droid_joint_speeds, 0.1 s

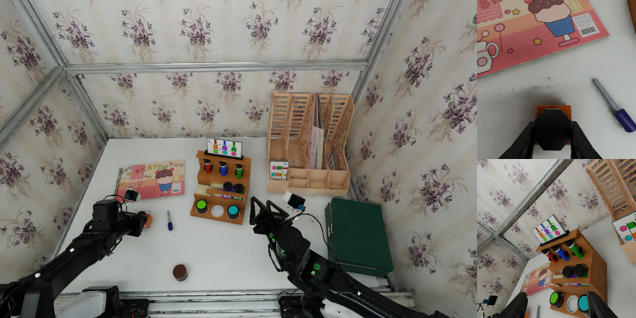R joints 51 37 22 8 34 45, 237 -149 243, 95 30 -9, 17 -75 -64, 57. L joints 0 66 23 -4 10 10, 292 278 59, 67 -16 -72, -22 -97 1, 34. Camera -127 -76 873, 65 -1 -76, -2 -100 0

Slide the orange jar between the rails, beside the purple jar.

[0.00, 0.00, 0.00, 0.00, 0.00, 0.00, 0.35, -0.16, -0.18, 0.51, -0.64, -0.22, -0.25, 1.00]
